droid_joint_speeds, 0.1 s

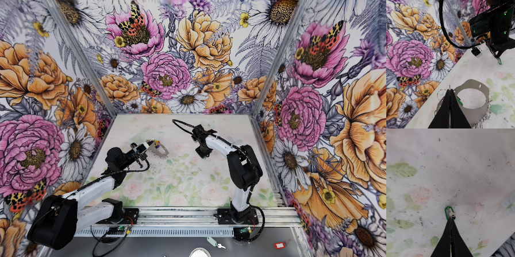R joints 28 103 73 -50 8 -10, 333 -152 72, 24 -5 -97, 59 -79 18, 1. L joints -12 63 19 43 30 35, 307 149 220, 74 -67 -2, -56 -60 -56, 2. Camera -149 -83 875, 65 1 -76, 0 -100 0

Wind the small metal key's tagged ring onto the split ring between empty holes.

[-0.03, -0.61, -0.34, 0.37, -0.22, -0.02, 1.00, -0.12, 0.01, 0.02, -0.01, -0.08, -0.18, 1.00]
